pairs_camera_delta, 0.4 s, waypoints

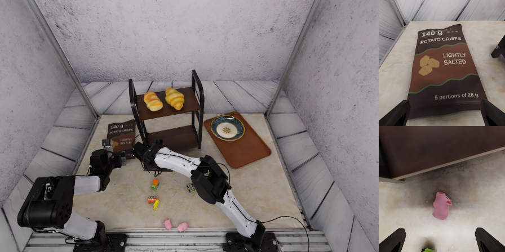R -143 198 916, 3 29 96, 100 2 -3, 87. L -390 145 943, -11 -33 94, 99 -7 10, 87. Camera 886, -1 -66 -75

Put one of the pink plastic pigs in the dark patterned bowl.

R: position x=+3 y=+11 z=+51 rotation rx=+0.2 ry=+2.2 rz=+1.7 grip=-28 | L: position x=+0 y=+0 z=+0
